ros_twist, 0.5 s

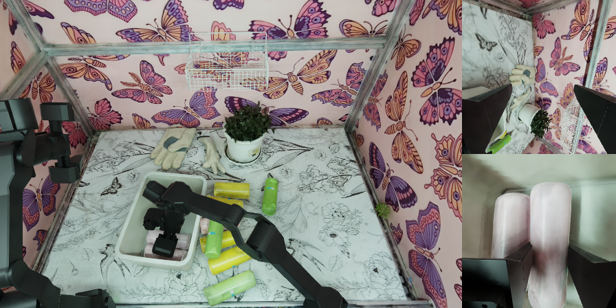R 224 155 29, -17 29 -94, 97 -14 -22, 34. L 357 340 375, 78 -2 -62, 62 -3 78, 86. Camera -121 -52 883, 63 0 -77, -2 -100 -1

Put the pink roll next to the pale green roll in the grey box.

right_twist: {linear: {x: -0.006, y: 0.001, z: -0.003}, angular: {x: 0.01, y: -0.01, z: 0.01}}
right_gripper: {position: 0.053}
left_twist: {linear: {x: 0.000, y: 0.000, z: 0.000}, angular: {x: 0.00, y: 0.00, z: 0.00}}
left_gripper: {position: 0.086}
